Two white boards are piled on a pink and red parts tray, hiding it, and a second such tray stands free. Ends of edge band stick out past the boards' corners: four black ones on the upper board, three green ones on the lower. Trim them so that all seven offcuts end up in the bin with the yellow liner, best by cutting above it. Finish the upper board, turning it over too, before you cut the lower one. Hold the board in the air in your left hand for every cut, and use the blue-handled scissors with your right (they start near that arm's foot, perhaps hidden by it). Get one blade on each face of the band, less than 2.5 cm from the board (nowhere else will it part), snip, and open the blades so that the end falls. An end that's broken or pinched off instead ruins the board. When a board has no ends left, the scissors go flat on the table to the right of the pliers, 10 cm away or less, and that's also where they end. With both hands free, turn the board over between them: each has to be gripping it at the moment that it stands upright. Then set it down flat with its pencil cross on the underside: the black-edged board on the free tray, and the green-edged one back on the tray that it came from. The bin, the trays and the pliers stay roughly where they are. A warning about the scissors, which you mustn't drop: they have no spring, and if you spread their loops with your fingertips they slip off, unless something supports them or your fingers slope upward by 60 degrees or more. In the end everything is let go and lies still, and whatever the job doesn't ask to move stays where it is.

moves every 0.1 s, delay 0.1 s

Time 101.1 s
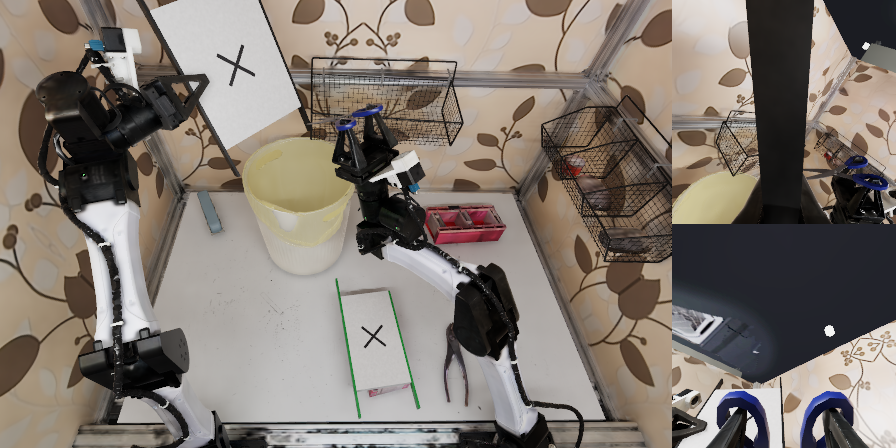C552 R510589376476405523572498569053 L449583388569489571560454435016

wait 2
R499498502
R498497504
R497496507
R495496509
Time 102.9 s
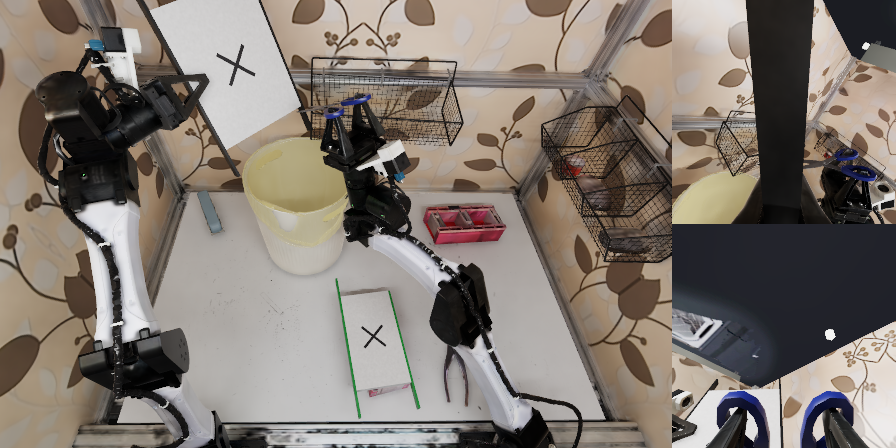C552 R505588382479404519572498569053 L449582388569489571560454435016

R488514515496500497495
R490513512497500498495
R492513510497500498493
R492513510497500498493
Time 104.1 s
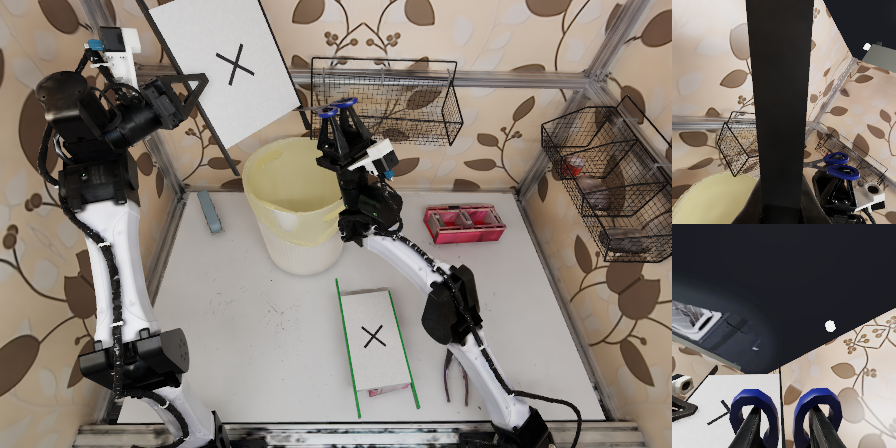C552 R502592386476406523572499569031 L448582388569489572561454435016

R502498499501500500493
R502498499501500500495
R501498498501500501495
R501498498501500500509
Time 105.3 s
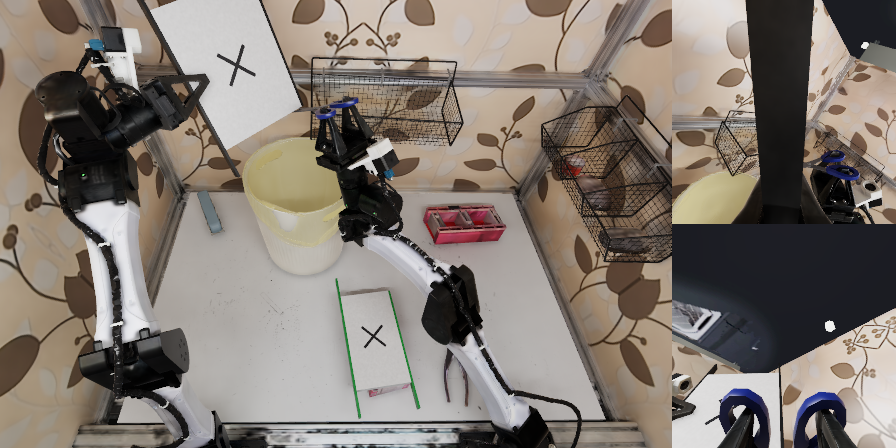C552 R502592386476406523572499569044 L449582388570489571560454434016

R502499500500500501508 L499501502
R501499500500500500505 L499501502
L499501502
L499501502
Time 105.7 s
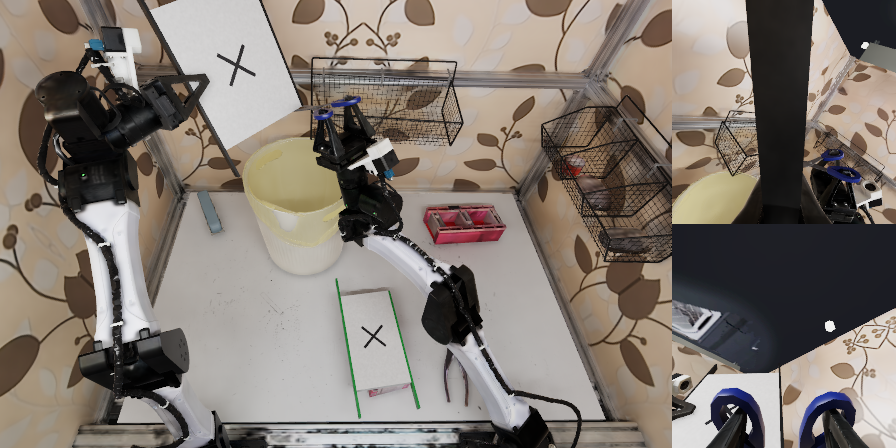C552 R502592386476406523572499569053 L449582388570489571560454434016

L498501502
L498501502
L499501501
hold
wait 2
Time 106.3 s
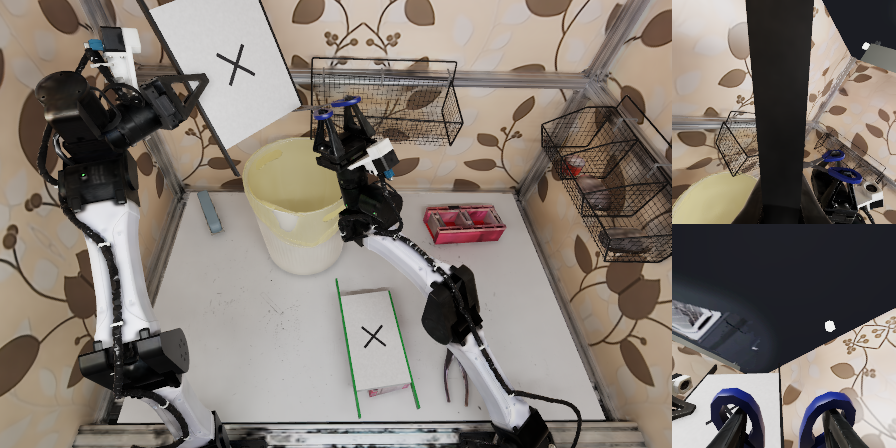C552 R502592386476406523572499569053 L449582388569489572560454435016

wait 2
R502500498
R504500496
R510498490499499500500 L503501506
R517491482501498500500 L506501511501499499490
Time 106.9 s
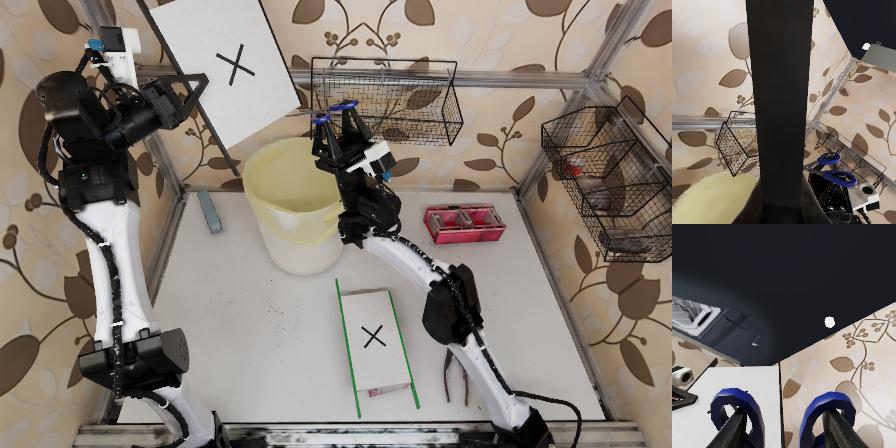C552 R500597388473408527572499569053 L448582388569489572560454435016

R525483473502497502500 L513501523502497498490
R530479467504496504500 L521501532504496496490
R525482473505497504500 L519499528505496497490
R521486479505497503500 L519497528507495497490
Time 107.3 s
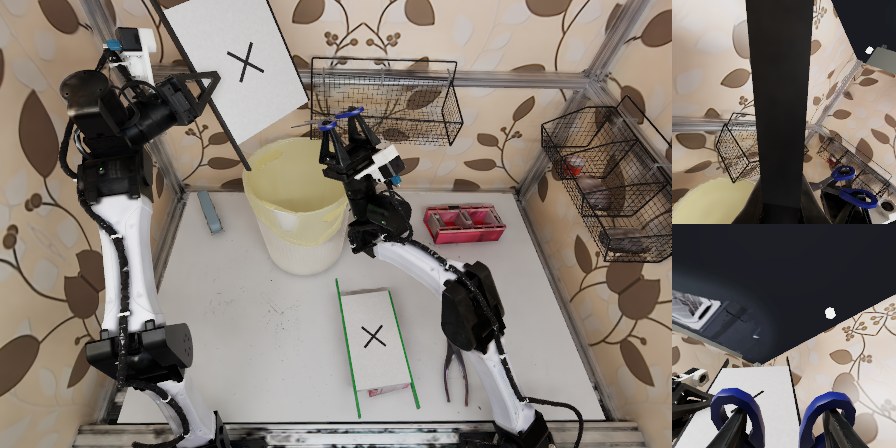C552 R504595383471409529571500570053 L453585395567488573560451437016

R517492484503498501500 L518495527508494497490
R514497487 L520493528510493497490
R514494487501498501500 L525495530510494496490
R514489486503498502500 L524495527510494496490
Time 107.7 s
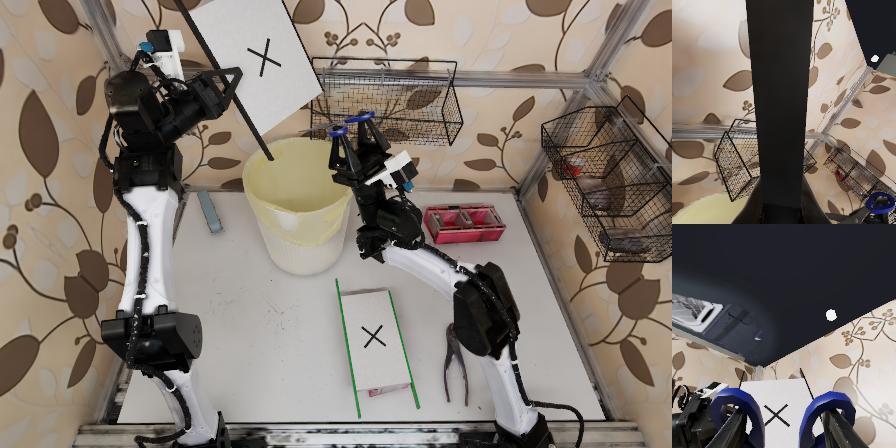C552 R508595379471409529570500571053 L461590407563485576562450439016

R512489488503498502500 L520492523511494497490
R510491491503498501500 L511486511511495498490
R507493494 L509482506512496498490
R505494496 L509479503513497499490
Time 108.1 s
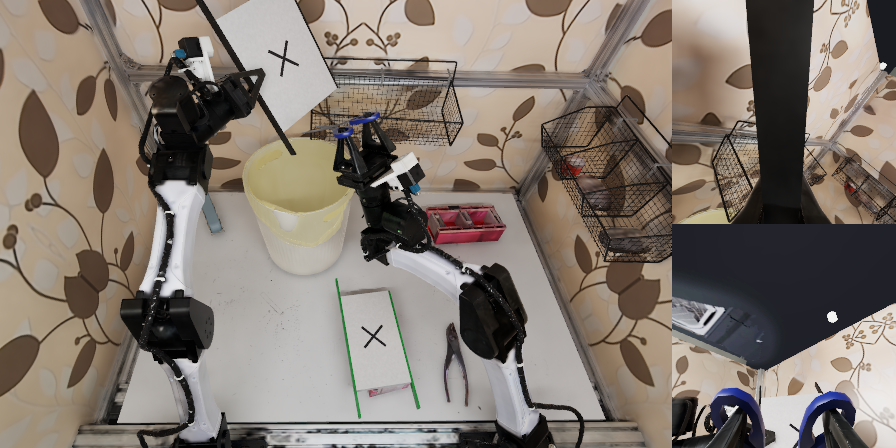C552 R510594378471408527569500572053 L466595414559484579563448443016

R504495496 L509478500513498499490
R501497499 L509480497511500500490
R499498501 L506481495509501500490
R497500503 L504480493509501500490
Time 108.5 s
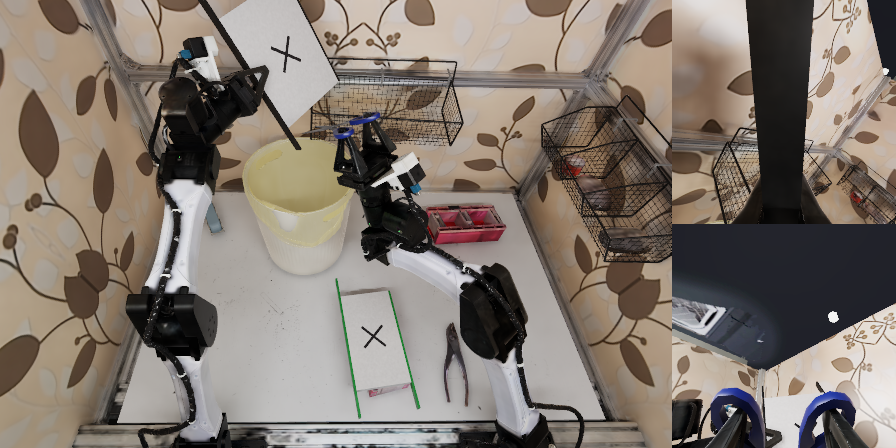C552 R510594377471408527569499573053 L467595417556481581564449443016

R496502504 L504479492510501500490
R492508508 L504478491510501500490
R489513511 L504480492509501501490
R489514511 L504484493507501501490
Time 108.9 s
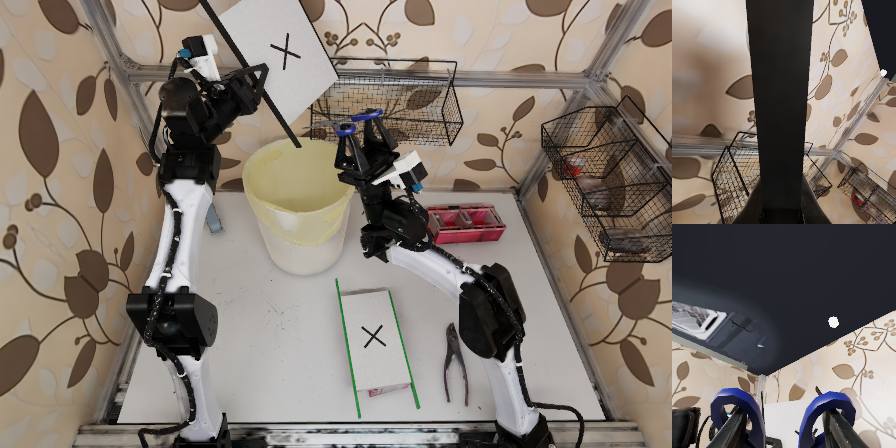C552 R510592377472407525569499572053 L467592416556477580564451441016

R490512510 L503489495504501500490
R492509507 L502496497
R494507506
R494506505 L500504501
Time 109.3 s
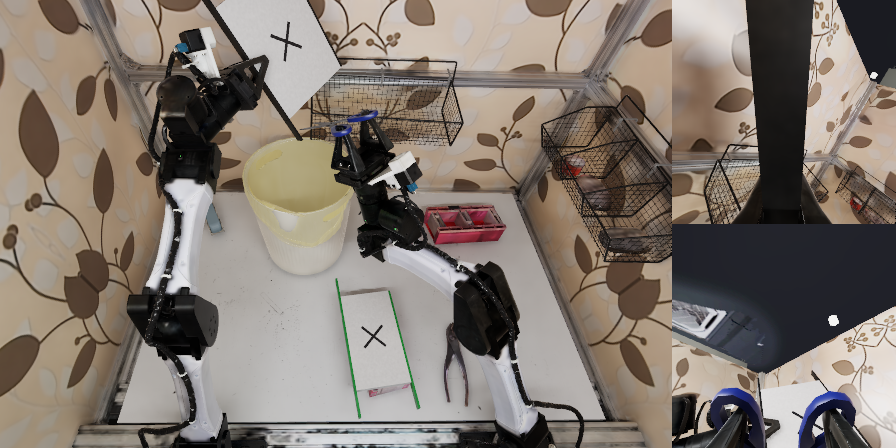C552 R509594379472407525569499572053 L468588415556473578564455438016

R494507505 L500505501
R494507505 L500505501
R494508506 L500505501
R494507505 L500505501
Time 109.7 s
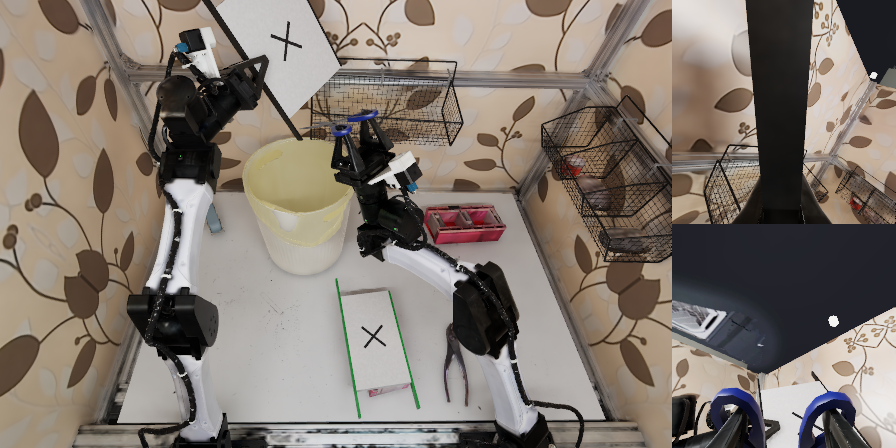C552 R509594379472407525569499572053 L468588415556473578564455438016

R496505503 L500505502
L500504502
R501498499 L499504501
R501498499 L500503501
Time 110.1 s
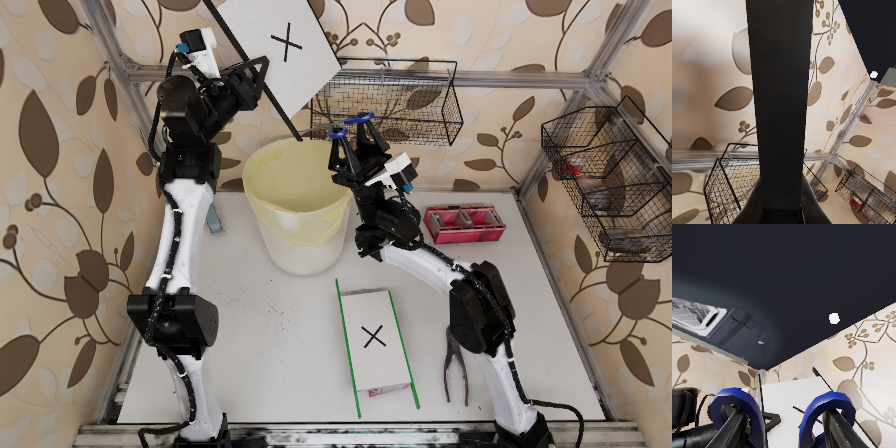C552 R508596380471408525569498573053 L468589415557474578564454438016

hold
hold
hold
R501498499
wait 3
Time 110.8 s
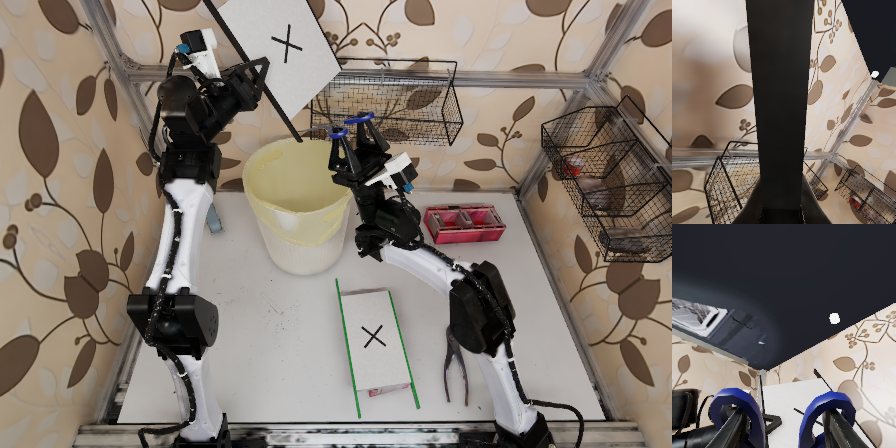C552 R508596380471408525568498573053 L468589415557475578564454439016

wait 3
R497501499
R493504500
R490507501
R486513503
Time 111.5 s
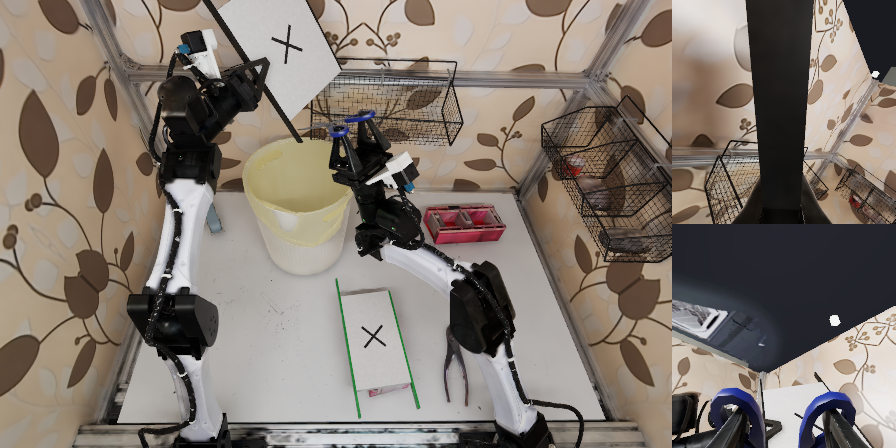C552 R508594379472407524568498573053 L468590415557475578564453439016

R482518507
R482519510
R483518513
R484517515498502499500
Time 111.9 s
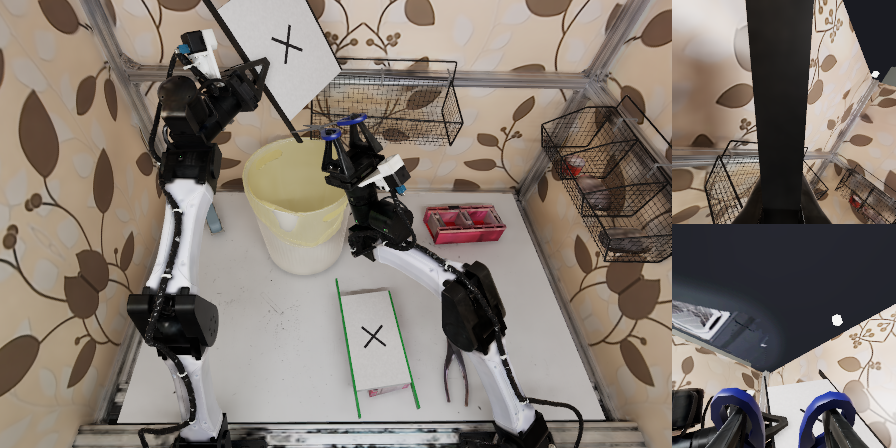C552 R504597380472407523567498574053 L468590415557475578564453439016

R485516514498502499500
R485515515497502498500
R486513514496502498500
R487511514496502498500
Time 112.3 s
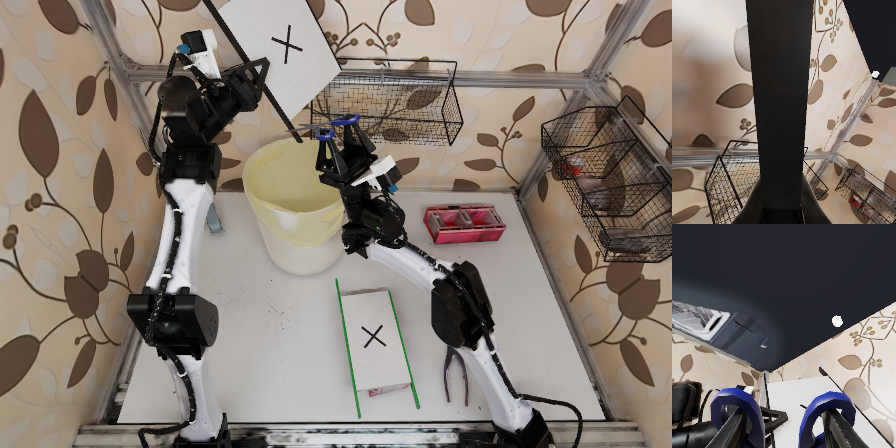C552 R502599382473406522568498574053 L468590415557475578564453439016

R487510514496502498500
R487510514497502498500
R487512516496502498500
R488513515496502498500
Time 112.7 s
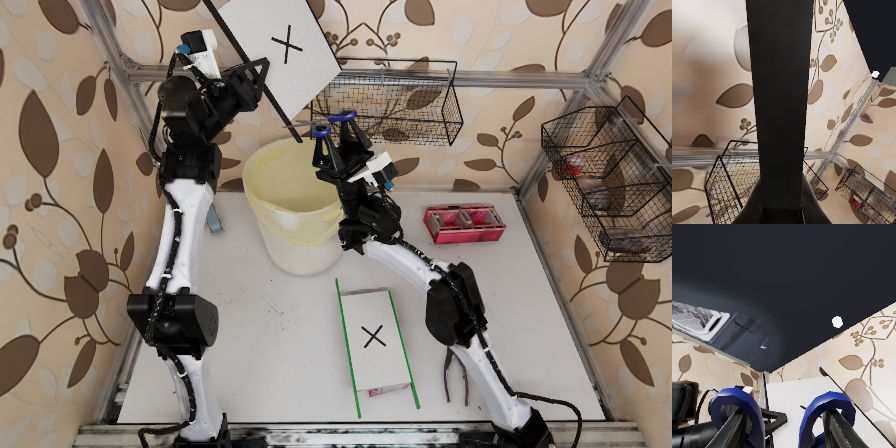C552 R500598384474406521568498574053 L468590415557475578564453439016

R489513513495502497495
R491513511495502497495
R492511509496502498493
R493511508496502498493
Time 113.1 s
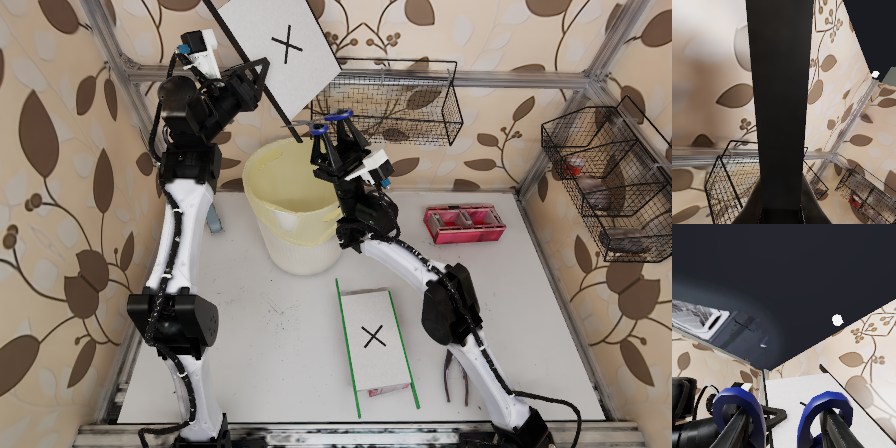C552 R499598385473406522568498574048 L468590415557475578564453439016

R493511508497502498493
R494510507497502498493
R494510506497501499493
R496507504498500499493
